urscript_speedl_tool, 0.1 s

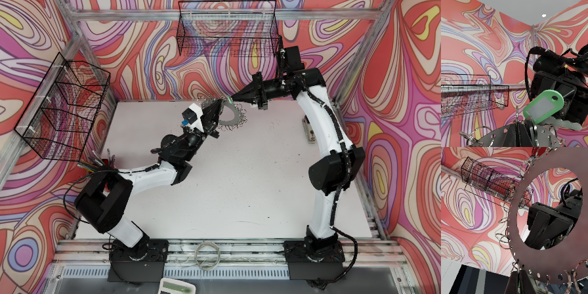R 35 536 544, -97 23 -7, 17 43 -89, 2. L -17 541 523, 59 -53 61, 74 4 -67, 2. Camera 937, -2 83 56, 100 2 0

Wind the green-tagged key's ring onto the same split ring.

speedl(in_tool([-0.021, 0.067, -0.063, 0.17, 0.14, -0.23]), a=5) # right
rq_move(255) # right
speedl(in_tool([-0.029, 0.001, -0.021, 0.05, -0.26, -0.07]), a=5) # left
rq_move(255) # left
